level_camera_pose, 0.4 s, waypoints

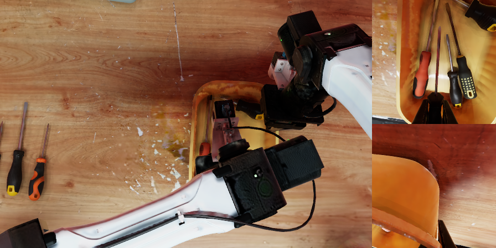R 174 714 127, -21 94 -27, 98 20 -5, 4. L 71 664 41, -3 98 18, 100 2 9, 17. Camera 763, 1 98 18, 100 -1 0
R543679282479594473598520495004 L518666260497598518600502509017

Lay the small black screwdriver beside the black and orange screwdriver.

R543679282479594473598520495000 L518666260497598517600502509000
